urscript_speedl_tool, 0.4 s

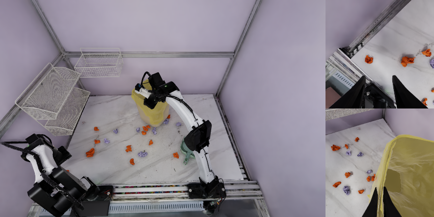R -90 633 553, -54 78 30, 42 -5 91, 7. L -525 777 258, -15 98 13, 65 0 76, 52. Camera 897, 1 78 63, 100 -2 0

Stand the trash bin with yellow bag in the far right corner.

speedl(in_tool([0.005, -0.002, -0.003, 0.00, 0.01, -0.01]), a=5) # right
rq_move(255) # right
speedl(in_tool([0.000, 0.000, 0.000, 0.00, 0.00, 0.00]), a=5) # left
rq_move(112) # left
